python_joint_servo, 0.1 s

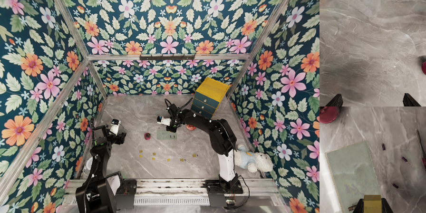R joints 37 119 90 -41 -12 -36, 357 7 63, 13 36 -92, 96 -27 3, 19. L joints 19 59 30 -16 26 23, 294 329 125, 73 -20 -65, -26 -97 1, 70. Camera -113 62 906, 63 0 -78, 0 -100 -1
right.servo_j([0.651, 2.075, 1.566, -0.720, -0.203, -0.623])
right.gripper.move(0.019)
left.servo_j([0.323, 1.035, 0.519, -0.278, 0.462, 0.402])
left.gripper.move(0.070)

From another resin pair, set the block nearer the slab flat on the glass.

right.servo_j([0.627, 2.143, 1.628, -0.780, -0.315, -0.835])
right.gripper.move(0.000)
